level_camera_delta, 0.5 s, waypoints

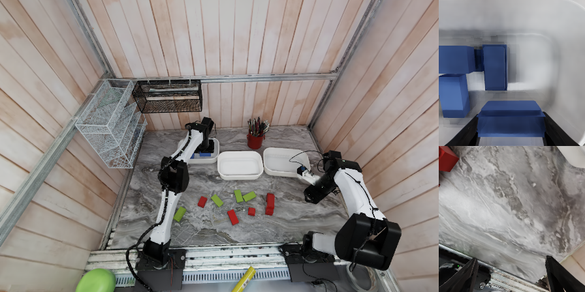R 394 769 340, -4 100 6, 82 0 57, 76. L -100 825 631, -1 97 24, 100 1 0, 63. Camera 897, -2 78 63, 100 2 0

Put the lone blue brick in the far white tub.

R500501500500499500501 L498524500497500499512
